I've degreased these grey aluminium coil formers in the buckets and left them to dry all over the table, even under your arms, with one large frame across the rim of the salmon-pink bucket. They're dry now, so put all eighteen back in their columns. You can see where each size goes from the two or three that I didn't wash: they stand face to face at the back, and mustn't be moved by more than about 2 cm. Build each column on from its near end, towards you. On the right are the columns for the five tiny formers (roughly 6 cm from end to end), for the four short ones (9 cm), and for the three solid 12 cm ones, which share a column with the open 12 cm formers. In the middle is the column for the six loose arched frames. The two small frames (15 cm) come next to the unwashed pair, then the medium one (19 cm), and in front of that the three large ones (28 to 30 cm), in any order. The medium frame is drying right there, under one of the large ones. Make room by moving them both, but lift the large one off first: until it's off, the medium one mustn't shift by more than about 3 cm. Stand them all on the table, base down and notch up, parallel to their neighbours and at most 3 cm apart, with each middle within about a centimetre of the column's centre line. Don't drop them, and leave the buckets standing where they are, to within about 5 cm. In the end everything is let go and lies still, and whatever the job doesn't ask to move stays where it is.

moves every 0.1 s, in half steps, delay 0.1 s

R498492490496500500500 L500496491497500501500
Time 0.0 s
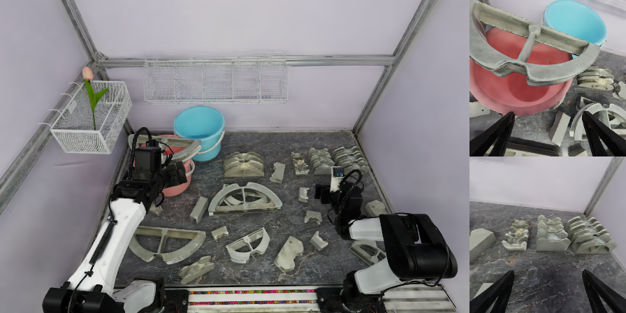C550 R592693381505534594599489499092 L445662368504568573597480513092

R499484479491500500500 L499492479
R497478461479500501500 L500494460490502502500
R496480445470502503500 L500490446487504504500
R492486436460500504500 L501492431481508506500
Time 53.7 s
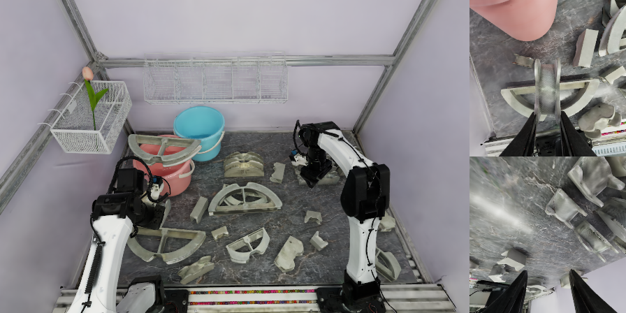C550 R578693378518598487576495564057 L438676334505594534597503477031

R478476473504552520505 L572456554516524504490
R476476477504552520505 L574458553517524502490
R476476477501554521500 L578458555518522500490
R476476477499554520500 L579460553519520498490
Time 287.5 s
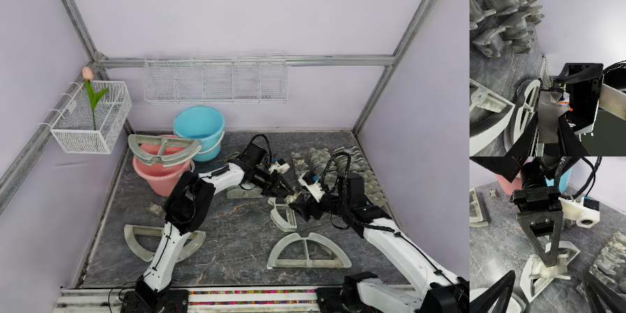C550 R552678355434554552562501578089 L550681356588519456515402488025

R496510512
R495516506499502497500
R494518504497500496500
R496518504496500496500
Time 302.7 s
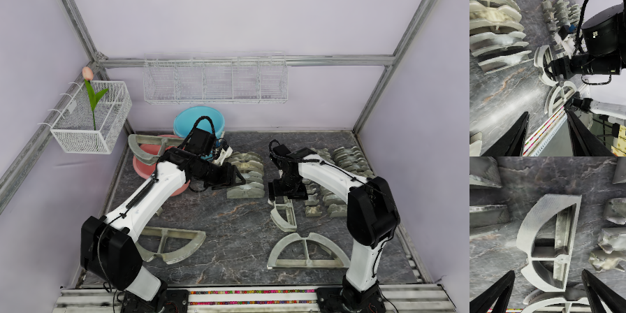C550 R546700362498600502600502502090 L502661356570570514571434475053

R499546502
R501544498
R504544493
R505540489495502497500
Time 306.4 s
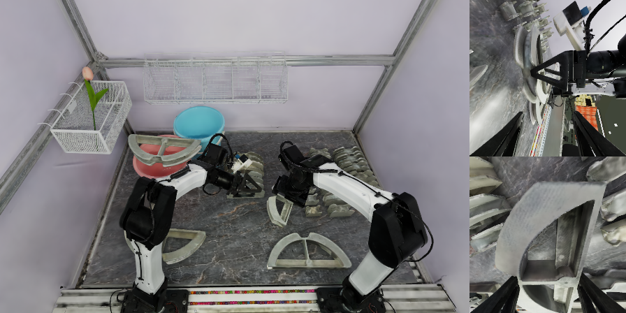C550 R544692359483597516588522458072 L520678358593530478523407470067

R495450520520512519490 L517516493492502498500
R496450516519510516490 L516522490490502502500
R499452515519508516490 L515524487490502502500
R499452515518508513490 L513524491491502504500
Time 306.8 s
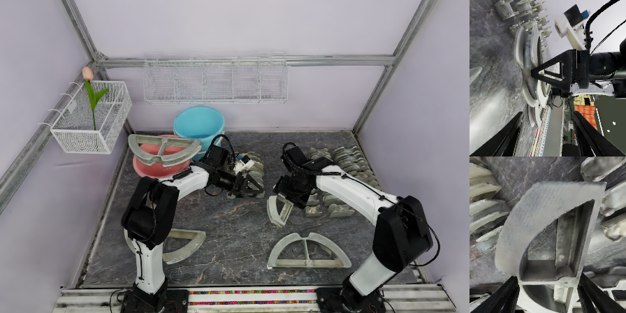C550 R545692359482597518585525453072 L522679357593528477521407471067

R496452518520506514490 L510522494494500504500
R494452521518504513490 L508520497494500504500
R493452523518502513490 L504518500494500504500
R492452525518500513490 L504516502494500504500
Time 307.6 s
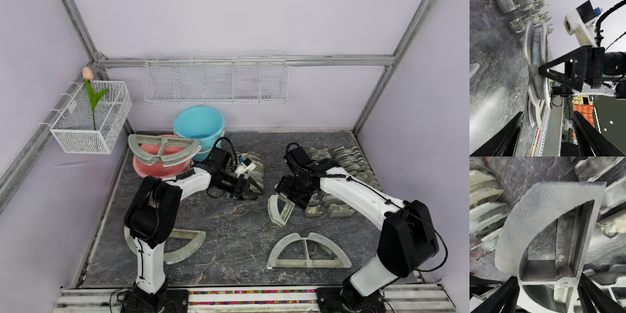C550 R546689358480596522582528451072 L523682356593529476522406473067

R492480516508500506490
R495492511 L503496504
R496496509 L501496503
R496498507
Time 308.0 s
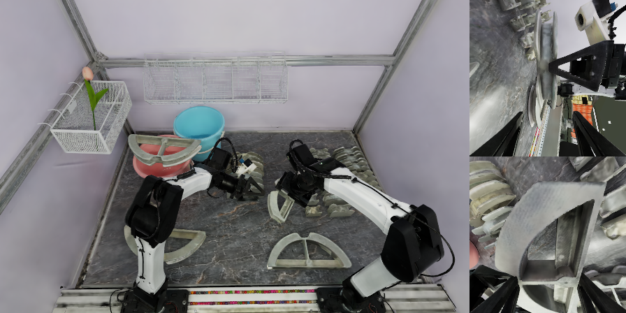C550 R545686360477594526581533452072 L523682356592529475522406474067

R497498505
hold
R500504500
R501506498
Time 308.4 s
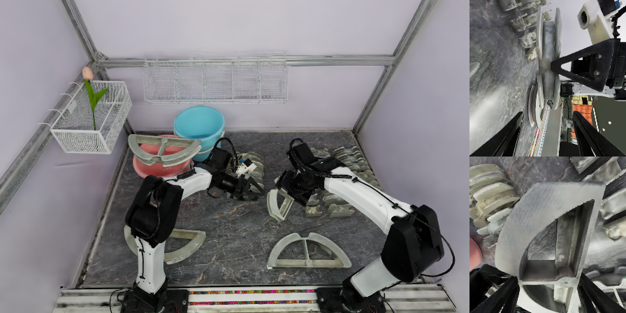C550 R545685361476593527581534452072 L523682356592529475523406474067

R501506498
R501506498
R501506498
R501506498
R501506498
R501506498
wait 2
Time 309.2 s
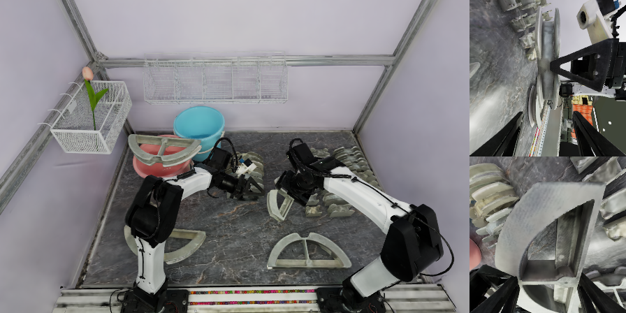C550 R545685361477594527581534452072 L523682356592529475523406474067

hold
L514500503500496500500
L531504504499492502500
L542508501499494502500
L542512496
L532516498500494500500
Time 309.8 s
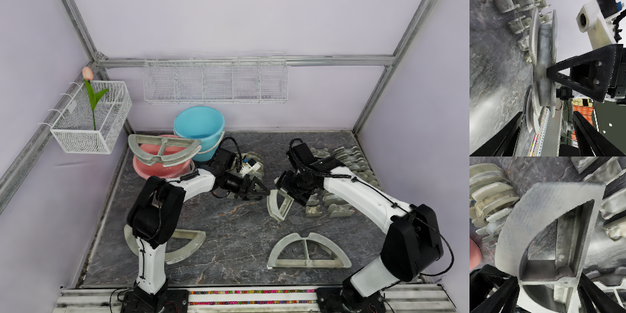C550 R545685361477593527581534452072 L528682356593530476523406474067

L524522501
L517524502
L514522498499498502500
L510522494
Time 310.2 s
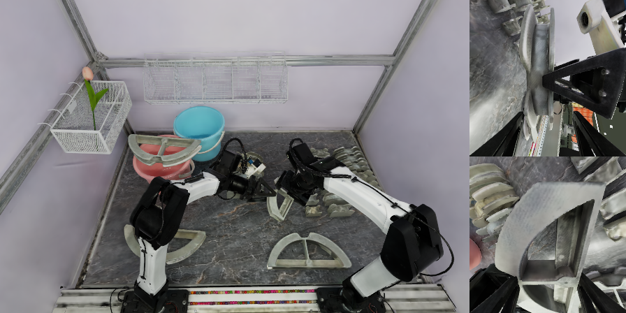C550 R545685361477593527581534452072 L532682355593529478524406474067

L510524489497502501500
L509524487
L506524487
L502522492497502501480
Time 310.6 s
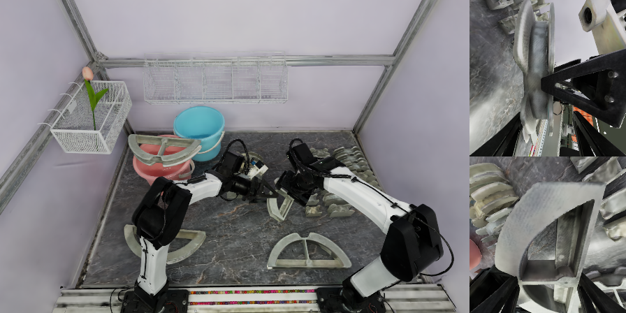C550 R545686361477594527581534452072 L534683354593529477523406474067

L500518496497500501480
L499518497499500502488
L499510497
L499510497
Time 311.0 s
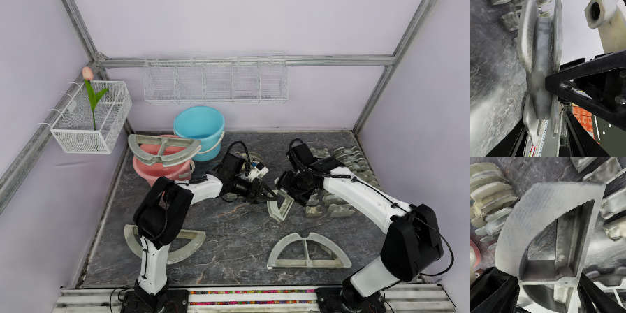C550 R545686361477594526581534452072 L534684353592530477524406475047

L499510497
L499510497
L499510497
L499506497
hold
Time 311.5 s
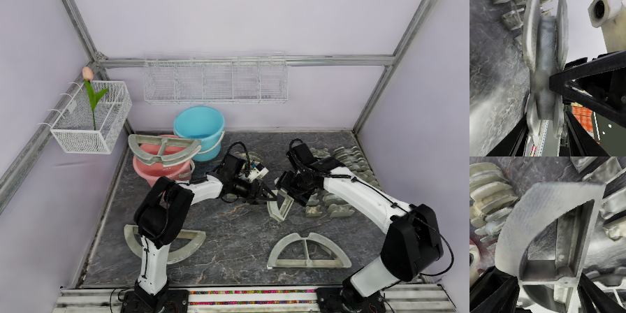C550 R545686361477594526581534452072 L534686353592530477524406476047

hold
hold
hold
L500498500500500500460
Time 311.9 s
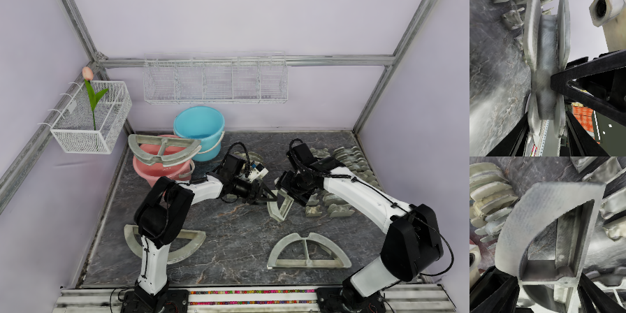C550 R545686361477594526581534452072 L534686353592530476524406475047

L500498500500500500460
L503484499503504495468
L504470500507506490468
R500498500500500500520 L506458501512508486468
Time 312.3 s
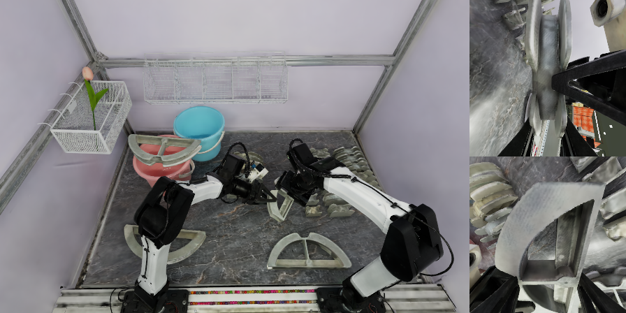C550 R545686361477594526581534452072 L534686353592531477525406475033

R500498500500500500520 L509446500516510481490
R500498500500500500518 L509448500516510481490
R503500495 L508446502516508481490
R507494490 L508448502516508481490
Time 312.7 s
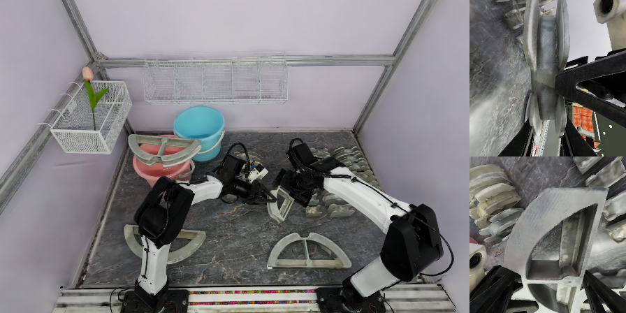C550 R544685362475593528581535453090 L534686353592531477525406476033

R508486488 L508450502516508481490
R513468482 L503458508516510481490
R515452479 L500464513517510484490
R521446466494496495500 L491460522524508487490
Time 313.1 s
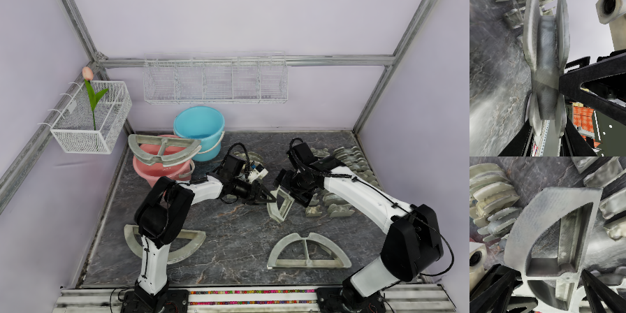C550 R544685361476593527581534453090 L534687353592531477525406476033

R529448456490492493500 L484450528532508494490
R532472445481486488500 L478438540545508500490
R536492437476480486500 L475434550557508506490
R534510437474476485492 L472440547562510511490
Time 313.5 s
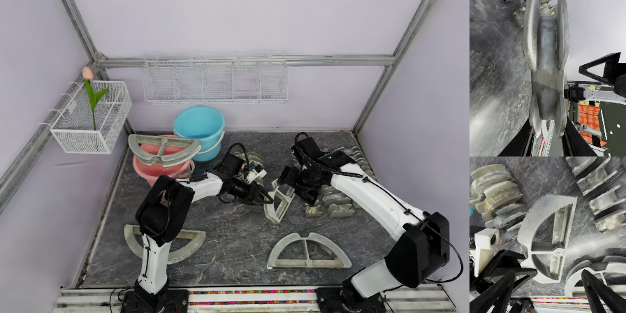C550 R547677357477594524584532455090 L531689355590538477530410468033

R532516440474474485492 L470450537562510515490
R528520445475476487487 L469456527561514517490
R527524446473476487491 L470452525561516517490
R528528445471476486487 L468444524563520518490
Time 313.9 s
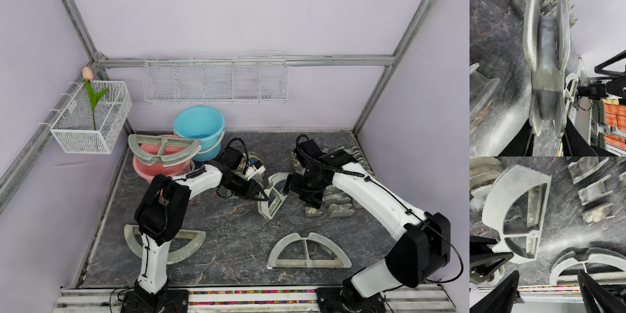C550 R550678351480597513590523463077 L526692358581555482540424449033

R530534441469476487491 L469436527563522518490
R530538439467476486487 L466430523561526517490
R531542437464476487491 L465428521558528518490
R531542433462476486489 L463426515556532517490
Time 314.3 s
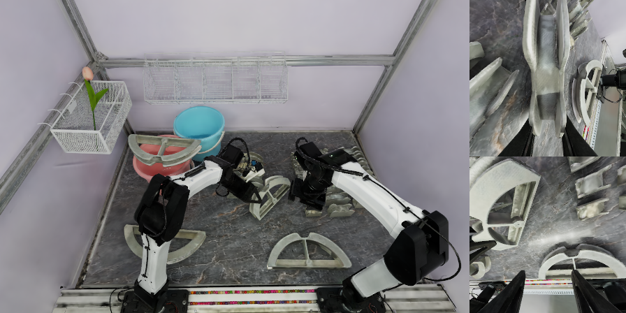C550 R553681346483599503594517472060 L520696359569571486545443431033

R532540431462476487493 L462426513555534519490
R530536430461476489494 L460426509550536521490
R531532428461478489500 L458426508547536521490
R530530428460478491500 L454424506546538521490
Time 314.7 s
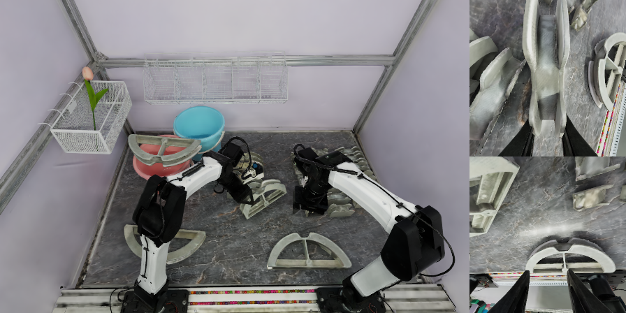C550 R556685340488599490598510482050 L513696360554583489540463416033

R530528428460478491500 L454426502543540521490
R528526427459478493500 L453426499538542521490
R527526428459480493500 L453426499536542522490
R525526428456482494500 L453426499534544521490
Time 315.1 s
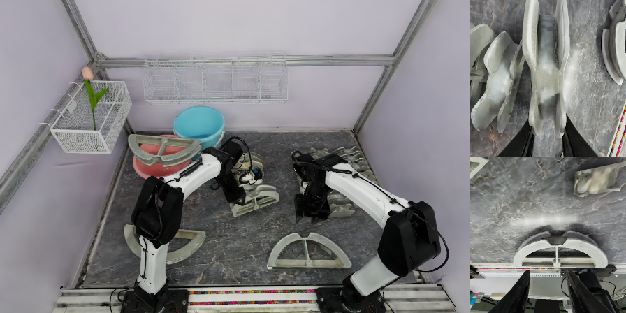C550 R558688334492597477599507491050 L505696359538592491526480406033

R522526428456482494500 L452428498533544523490
R517532435461488494500 L465440507530536515490
R511534443466492492500 L480450517530526508490
R506532452472496493500 L492456525527518500490
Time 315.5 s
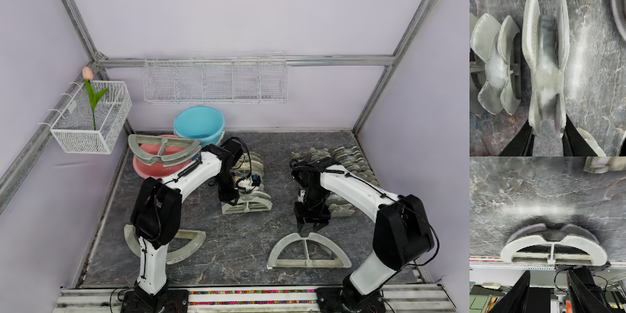C550 R560693328495593465600505498050 L498695359523597493509491401033

R507522463479498494500 L498454521522510496490
R506516465482498496500 L504462515515506492490
R508512466483498494500 L502466510511500492490
R510514462483498494500 L502472505506498492490
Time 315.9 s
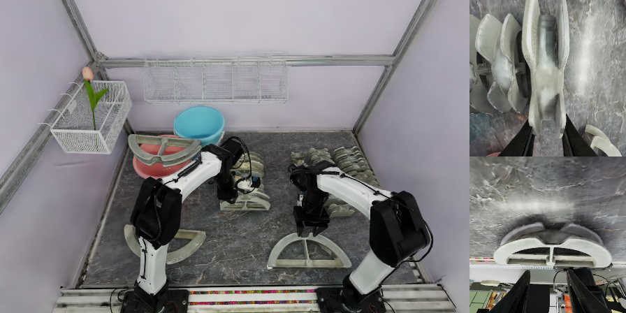C550 R560696327496592461600504499050 L497696361521598498502497400033

R510514462481498493500 L500478504506496492490
R511514461482498491500 L502480505504496491490
R510512462482498491500 L503482504504496491490
R511510465484500492500 L504476504504496491490
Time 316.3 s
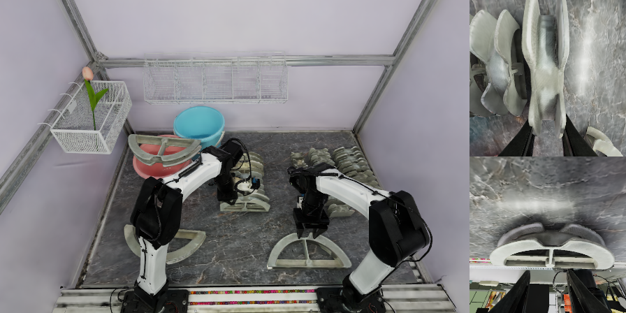C550 R560698326497591460600503500050 L497698361521598497502497400033

R512506468484500492500 L505472507504496491490
R511504470484500492500 L505468507504496491490
R511502470484500492500 L506468505504496491490
R511502470484502492500 L504468504504496491490
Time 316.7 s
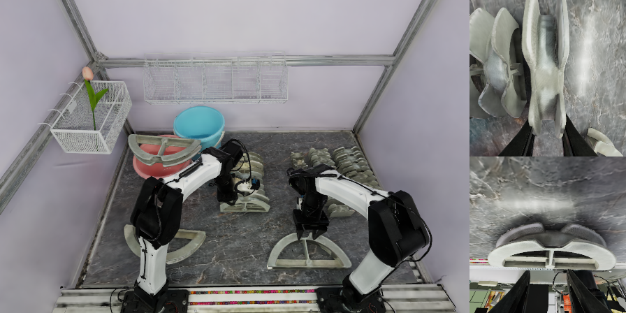C550 R560699325497591459600503500050 L497698361521598497502497400033

R511500470484502492500 L504468504504496491490
R510498476487502494500 L504468504504496493490
R505496485491502496500 L504470504504498493490
R503496490 L504470504504498493490
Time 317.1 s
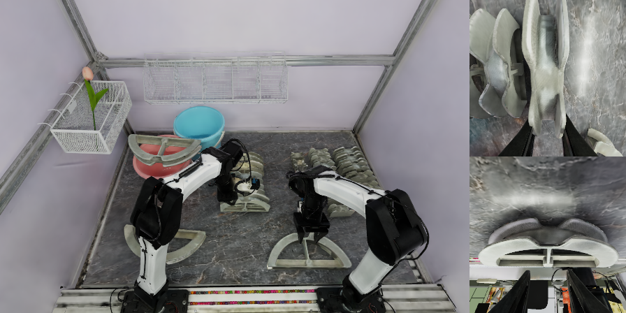C550 R561699322500589455600501500050 L497698361522598498502497400033

R500498496 L504472504504498493490
L504478504
L503488504
hold
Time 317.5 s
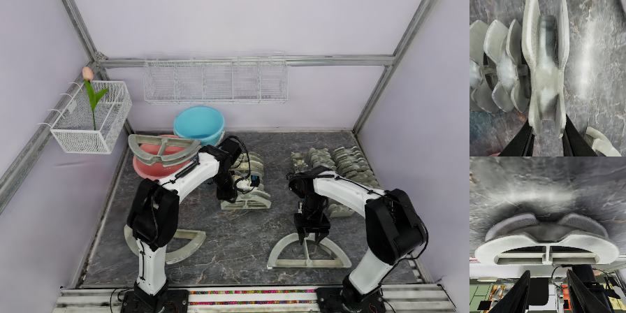C550 R561699321500588453600499500050 L498694361525597500503499400033

L498506499
L498506499
L500506500
L500506500
L500506500
L500506500
L500506500
L500504500
L500504500
R496514500504502504500 L499512506
R494528499508508506500 L501518512501498498490
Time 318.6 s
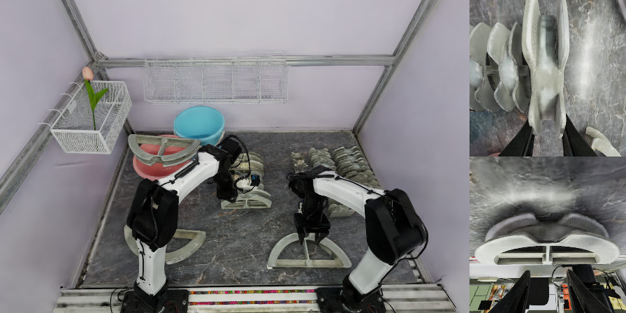C550 R561699321500588453600500499050 L498694361525597500503499400033

R493542492508506506500 L500524513
R493542492509506504500 L502530514
R490534497511502505500 L500536509
R490528502511502505500 L500538504
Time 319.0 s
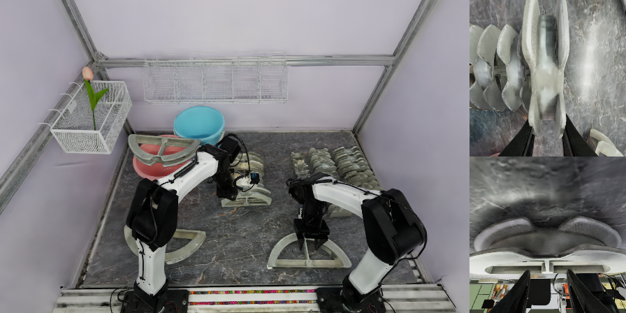C550 R561705318499588452600500497050 L498694364527596503504502400033

R493520505511502505500 L498540499
R495516502507502504500 L497540496494502504490
R498512499505500503500 L498538495494502504490
R500512496 L498536495494502504490
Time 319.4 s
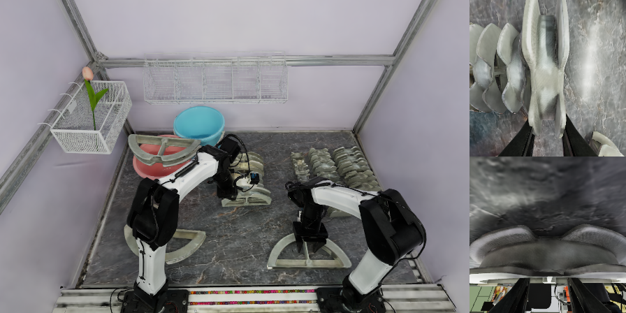C550 R561708317498588453600500497050 L498695364527596503504502400033

R502512492502500501500 L498538495494502504490
R502512492 L497538492494502504490
R500508496502500501475 L497536492494502504490
R498506499504500502475 L496534494494502504490
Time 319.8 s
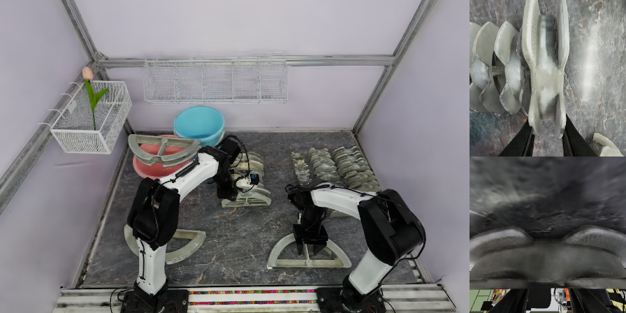C550 R561710316499588452600500497044 L498696364527596503504501400033

R497502501504500502487 L498530495494502504490
L498530495494502504490
L498526495494502504490
L498516495
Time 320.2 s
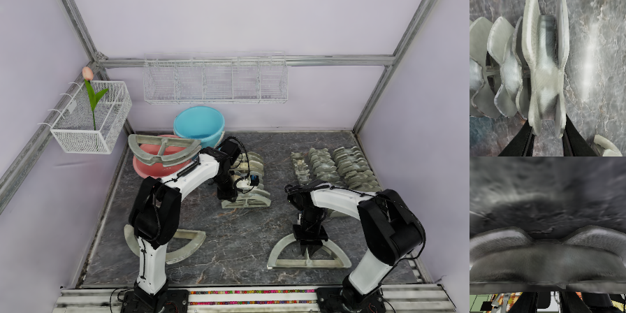C550 R561710316499588452600500497025 L498699364526597501504500400033

L499504497
hold
hold
hold
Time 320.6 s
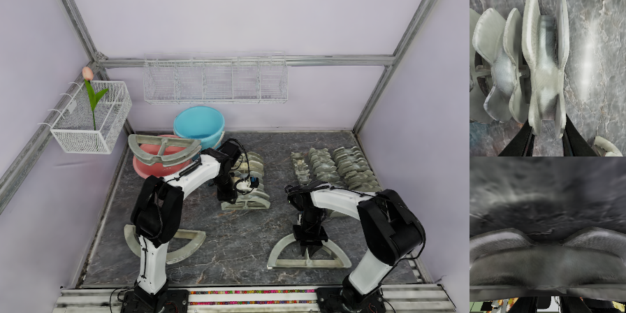C550 R561710315499588453600500497025 L497701364525597500504499400033

hold
hold
hold
hold
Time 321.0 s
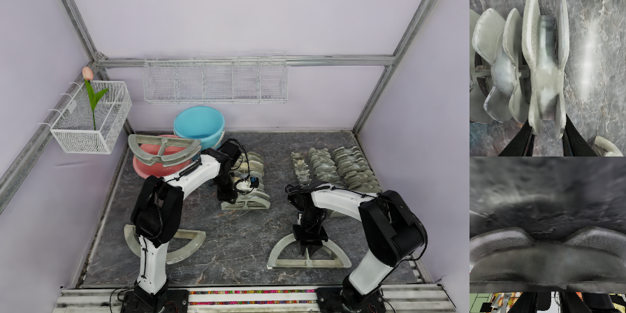C550 R561710316498589454600501497025 L497701364525597500504499400033

hold
R500500500500500500474 L501500498500500500515
R500500500500500500474 L501502498500500500515
R501494494496500500491 L501502498500500500513
R501488489493500501500 L494504499
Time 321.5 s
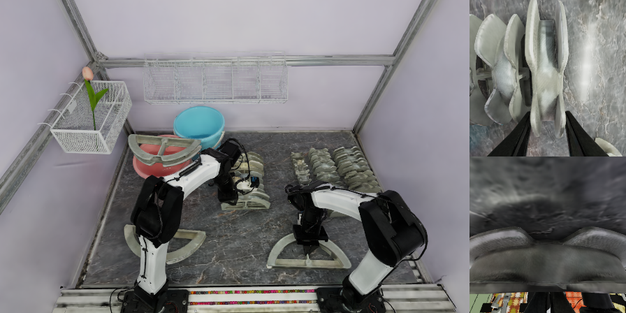C550 R561710316498589454600500497005 L499700363527596499503498400046

R503466481489502499500 L487494500502498505500
R504444475487502500500 L483484498501498507500
R504410479490502497496 L473460496501498507500
R504380487494502495496 L467438495500496509500
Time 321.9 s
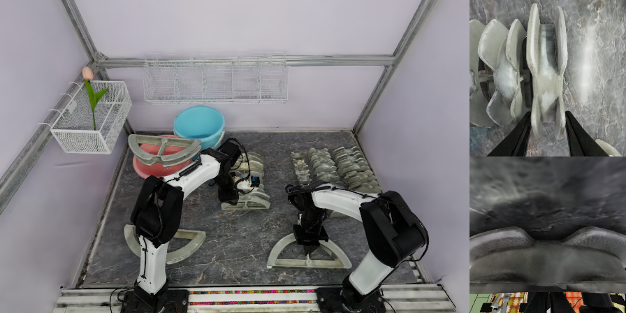C550 R561710315498589454600500497005 L499700364528596499503498400046

R499376511508500493496 L459430493500492509500
R498388526519498489496 L453434487496488512500
R505418521515498487496 L455458482494490513500
R505438530521496484496 L453474483493484514500
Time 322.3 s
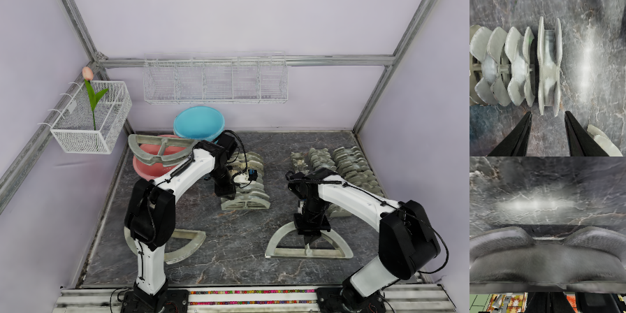C550 R558694321498593463600502498005 L496689364529596501505499400046

R504450542530496484496 L450484484495478515500
R496450554541494485496 L445482484495472515500
R488450564551494487496 L441482484497470514500
R482450567557496488496 L436488477496468516500
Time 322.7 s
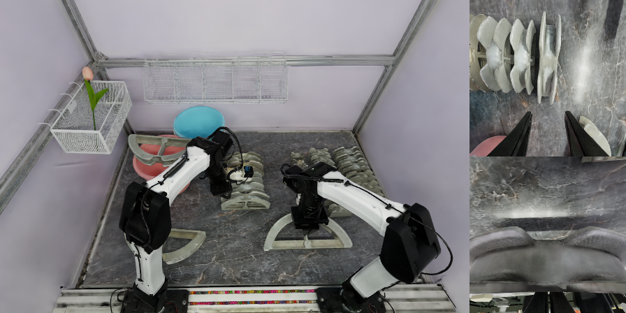C550 R557690325504596474600496501005 L493686362528596501511497401046

R479450572563496487496 L435496474495466515500
R476450575564498488496 L433498473494464517500
R473448576569500488496 L432498475495464515500
R470442577572502491496 L431500472495462515500
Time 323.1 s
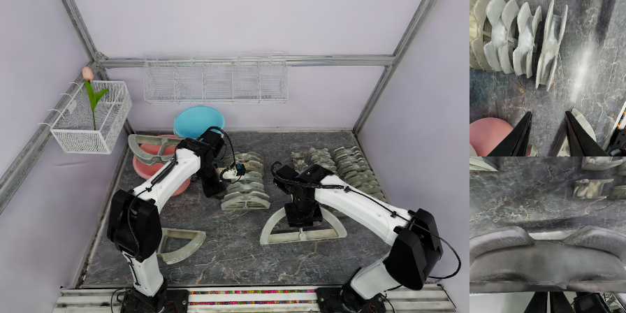C550 R553686331512599499599488505005 L485682359526596504527497404046

R467438575575502493496 L430500470495462515500
R462432575578504496496 L429502467495460515500
R459428573581506498496 L430502465495460515500
R454426569583506504496 L429506462494458517500
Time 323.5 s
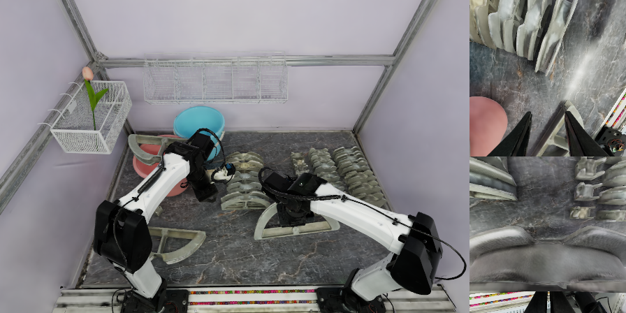C550 R547683335516596523598482506005 L477680355524597507542496409046

R453422563584508506496 L429508462494458517500
R448420559586508512496 L430510461495456515500
R448420555586508516496 L428512460495456515500
R442418549585510522496 L429514458495454515500
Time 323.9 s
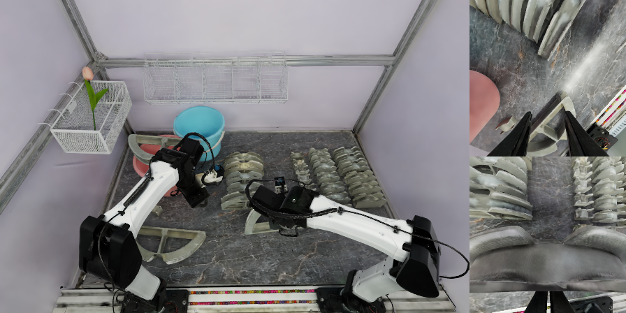C550 R539679337515587548598481505005 L470679349521597510558496418046

R436410548587510528496 L429516458496454516500
R426406546587510537496 L430518456495454515500
R420404543585510540496 L430520456495452515500
R414410542581510543496 L435522456495454515500
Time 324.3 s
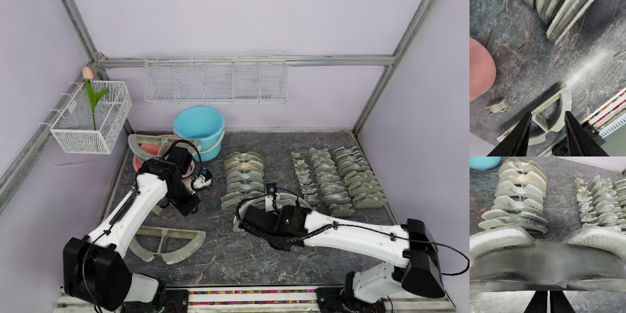C550 R529676337506573568599487505005 L462679343517598513573496431046

R408414541576510545496 L436524454495454515500
R408440550566508538496 L439526456495456515500
R411464554555508530496 L439526456495456515500
R438460552545510522496 L453522470496468513500
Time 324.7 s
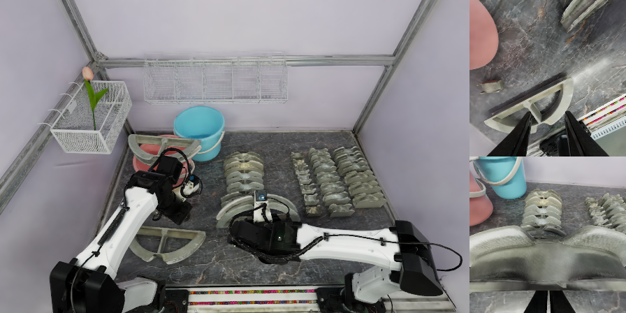C550 R517676337495559581600499508005 L455681337513598516585497447046

R457468550536510518496 L458522472496472513500
R473468549532510516496 L462522474496476513500
R479476550529512514496 L462524474496476513500
R482472545527512513496 L465518480496480513500
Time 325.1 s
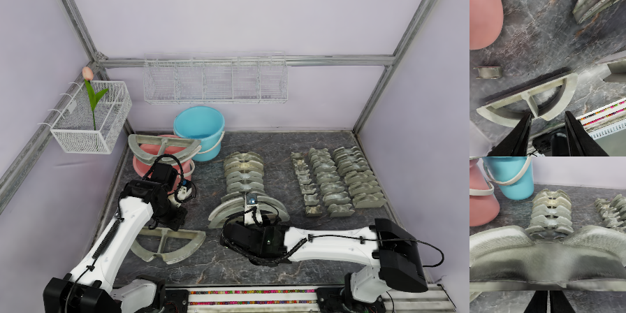C550 R511681339491556583599500511005 L452683333511598517590497457046

R487470543525512513496 L470516485496484513500
R489466539524512514496 L471516486496486513500
R490466538524512514496 L470518483494488513500
R491470536522512513496 L471518486496488512500
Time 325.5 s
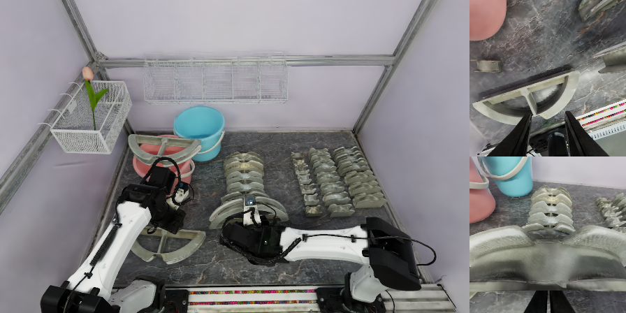C550 R511685341493556583599497510005 L451683331510598517592497461046

R491470536523512512496 L471516486496488512500
R491468536522512513496 L474516485495490511500
R489468535522512513496 L475516487496490512500
R489468535522512513496 L475516487494490513500
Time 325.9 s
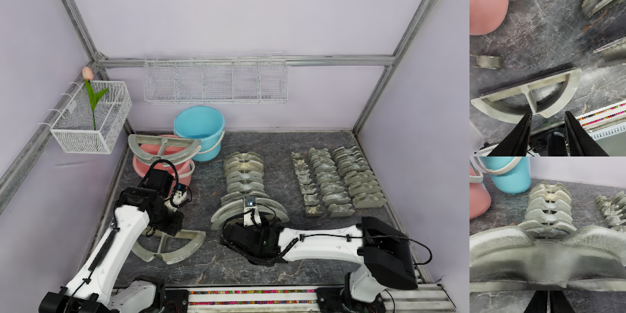C550 R512688341494556583599496510005 L450684330510598518593497463046

R487462534522512513496 L476516490494492513500
R487458534522512513496 L477514493494492513500
R487454534523512516496 L477514493494492513500
R486452533523510516496 L477514493494492513500
